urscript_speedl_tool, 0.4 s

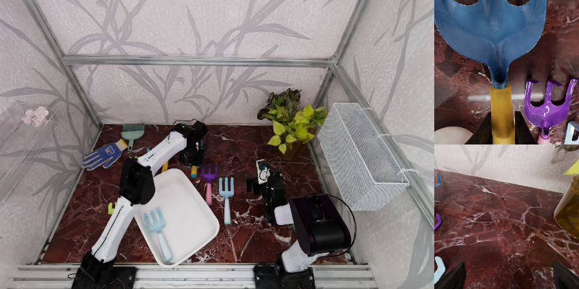R 186 802 513, -16 36 92, 97 -11 21, 94. L -94 835 573, 6 99 9, 100 -6 -3, 22. Camera 884, 1 77 64, 100 -1 0

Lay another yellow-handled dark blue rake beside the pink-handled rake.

speedl(in_tool([0.000, 0.000, 0.000, 0.00, 0.00, 0.00]), a=5) # right
rq_move(0) # right
speedl(in_tool([-0.007, -0.006, 0.046, 0.03, -0.09, 0.00]), a=5) # left
rq_move(255) # left
